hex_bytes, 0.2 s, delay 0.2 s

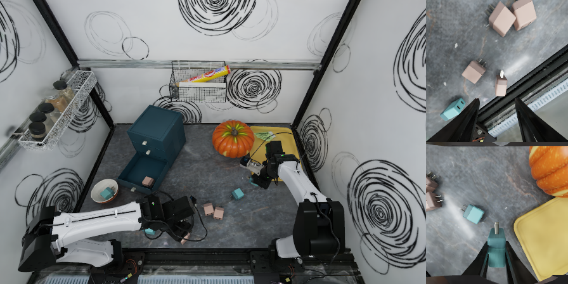R 193 772 426, -27 93 25, 51 -8 85, 26. L -118 782 223, 19 98 12, 79 -8 -61, 59. Camera 887, 1 77 64, 100 -1 0

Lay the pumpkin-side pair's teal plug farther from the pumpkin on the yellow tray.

7EF91F83C7C97DE891FFF7EA8178207ED7E782D5C0
